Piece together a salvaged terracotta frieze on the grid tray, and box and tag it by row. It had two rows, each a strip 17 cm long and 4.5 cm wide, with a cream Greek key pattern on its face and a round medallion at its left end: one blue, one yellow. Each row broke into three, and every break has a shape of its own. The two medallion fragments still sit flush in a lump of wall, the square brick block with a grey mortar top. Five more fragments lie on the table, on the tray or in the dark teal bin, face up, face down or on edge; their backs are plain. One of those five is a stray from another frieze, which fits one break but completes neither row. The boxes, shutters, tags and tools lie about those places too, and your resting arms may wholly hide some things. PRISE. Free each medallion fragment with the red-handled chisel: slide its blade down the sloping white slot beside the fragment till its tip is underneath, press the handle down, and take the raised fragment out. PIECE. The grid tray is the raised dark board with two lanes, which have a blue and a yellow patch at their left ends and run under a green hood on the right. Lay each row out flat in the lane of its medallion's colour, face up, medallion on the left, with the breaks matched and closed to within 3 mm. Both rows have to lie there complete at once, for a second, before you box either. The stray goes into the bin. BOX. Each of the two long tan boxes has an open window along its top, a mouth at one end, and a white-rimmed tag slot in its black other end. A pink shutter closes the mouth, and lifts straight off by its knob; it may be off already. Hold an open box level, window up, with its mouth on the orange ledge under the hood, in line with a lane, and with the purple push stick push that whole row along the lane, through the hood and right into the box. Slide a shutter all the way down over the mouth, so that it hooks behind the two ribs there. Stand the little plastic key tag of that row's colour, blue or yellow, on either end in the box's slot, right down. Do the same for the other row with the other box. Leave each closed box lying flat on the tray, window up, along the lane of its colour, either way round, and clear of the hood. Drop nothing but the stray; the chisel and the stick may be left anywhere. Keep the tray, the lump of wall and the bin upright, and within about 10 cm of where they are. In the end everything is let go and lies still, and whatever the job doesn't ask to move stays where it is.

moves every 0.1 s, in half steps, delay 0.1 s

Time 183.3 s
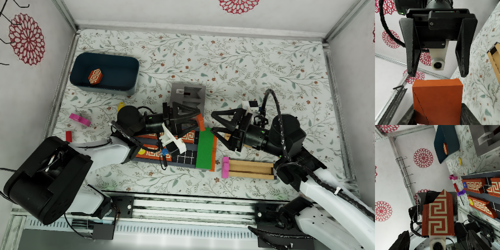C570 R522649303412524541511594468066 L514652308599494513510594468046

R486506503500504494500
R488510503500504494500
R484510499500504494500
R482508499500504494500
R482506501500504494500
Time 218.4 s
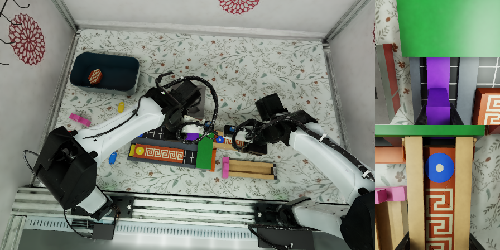C570 R553690298468594505513499599056 L499686306520598498488500401020

R514500501500500502490 L412496500
R512500499 L419496493498506502490
R510500497 L425496493500508502490
R518484495 L441482490498506502490
R528470494 L459468487
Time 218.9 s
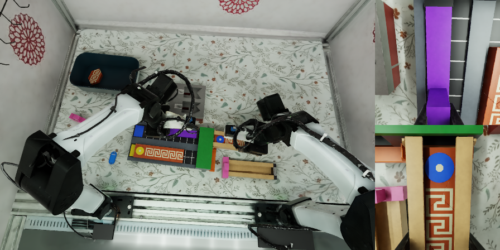C570 R553690298466594505513499599056 L485686309520598498490500400020

R526462494 L477456485498506500490
R520452497 L485446485
R510444499 L467440484500502500490
R504438502506498500490 L448438477498498500490
R496428504508498499490 L420454469496494500490
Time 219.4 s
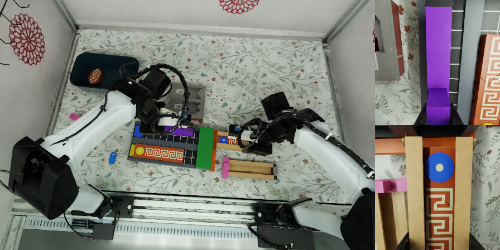C570 R556687298467594503513502599056 L482679309520598499490501401020

R488420503506498500490 L405466464496492500490
R488428501 L419482463496494500490
R472422500 L427498457492498503490
R460418499 L433506456490500503490
R448406499 L427510459490498503490
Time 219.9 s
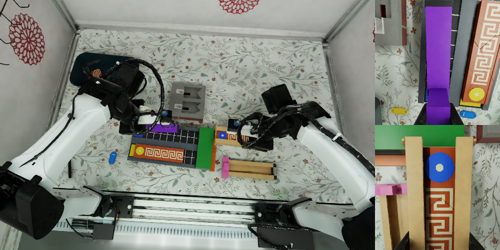C570 R551677299467594504511500599056 L468674307520598502497503400020

R438414504 L421510457492496501490
R436430504 L419510455494496498490
R452452499496506498490 L437508458494498498490
R448466501498506498490 L439508458494500498490
R440474506500508498490 L439510458492500499490
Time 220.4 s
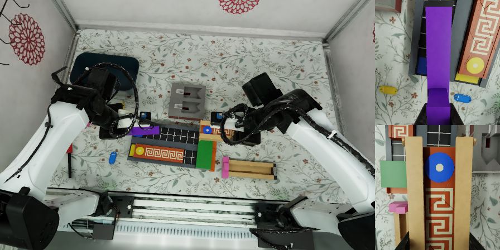C570 R538667300466594503510500600056 L454675305519598504505503400020

R447476509502506500490 L447512459492500499490
R437474514504506502490 L445510457492500497490
R431472520506508504490 L445510457492500497490
R443470524508506503490 L457510459492502497490
R435470522508506505490 L457510457492502497490
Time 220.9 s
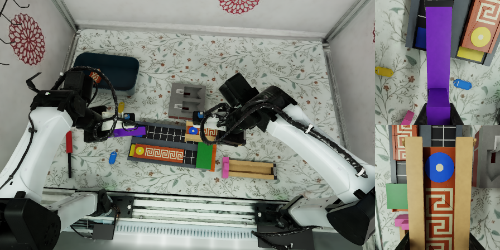C570 R525668300468595501510502599056 L441676303518598506512503401020

R433470522508506505490 L455512455492502497490
R421470525508506505490 L445512453492498495490
R413470524508504505490 L443512454494498494490
R419474523508504505490 L451512455494500494490
R425476525508506505490 L457514455494502494490
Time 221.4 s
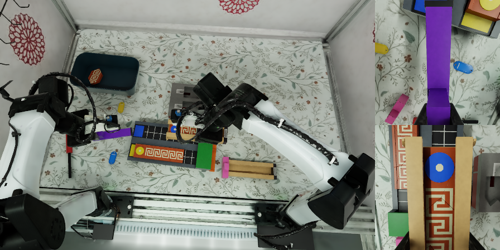C570 R512669301469595501510503599056 L430677301518598506517503402020

R435488524508506505490 L463516456492504495490
R439498524508506505490 L465518458492504495490
R445506522510504505490 L471520460492504495490
R447508523510504507490 L473524460490502493490
R450504525511504509490 L475524462490502493490
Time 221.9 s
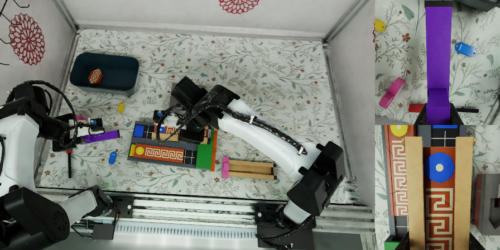C570 R501675302471596500511503599056 L419679298517598508521504402020

R452502525511504509490 L478524465491502493490
R456500525511502509490 L482522469492502495490
R456500525513502509490 L484522469492502495490
R459498523513502509490 L488520471492502495490
R465494522513502509490 L492520470492502495490
